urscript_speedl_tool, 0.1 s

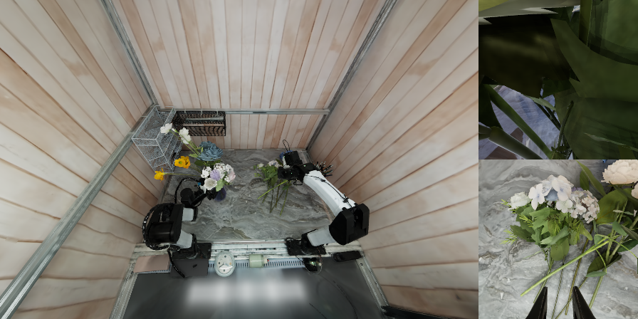R 260 708 475, -11 87 49, 99 15 -5, 23. L -131 728 425, 74 1 67, 67 -2 -74, 70. Camera 897, 0 77 64, 100 -1 0

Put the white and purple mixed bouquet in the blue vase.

speedl(in_tool([0.106, 0.174, 0.110, -0.46, -0.73, 0.68]), a=5) # right
rq_move(190) # right
speedl(in_tool([0.000, 0.000, 0.000, 0.00, 0.00, 0.00]), a=5) # left
rq_move(177) # left
